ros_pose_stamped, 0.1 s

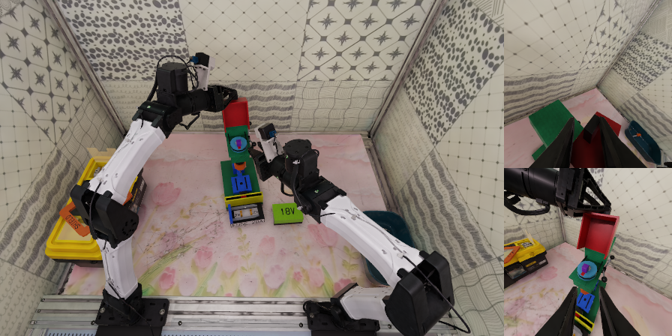R 364 -50 333, 77 60 -23, 62 -78 5, 31. L 513 33 408, 67 -70 -26, -59 -71 39, 35. Camera -120 -50 883, 60 2 -80, 2 -100 0
right_pose: {position: {x: 0.3637, y: -0.0497, z: 0.3330}, orientation: {x: -0.734, y: -0.273, z: -0.594, w: 0.184}}
right_gripper: {position: 0.0313}
left_pose: {position: {x: 0.5128, y: 0.0329, z: 0.4078}, orientation: {x: 0.779, y: -0.157, z: 0.497, w: 0.349}}
left_gripper: {position: 0.0351}

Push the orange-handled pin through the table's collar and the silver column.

right_pose: {position: {x: 0.3463, y: -0.0712, z: 0.3276}, orientation: {x: -0.748, y: -0.284, z: -0.573, w: 0.181}}
right_gripper: {position: 0.0319}
left_pose: {position: {x: 0.5107, y: 0.0308, z: 0.4079}, orientation: {x: 0.784, y: -0.158, z: 0.488, w: 0.351}}
left_gripper: {position: 0.0346}
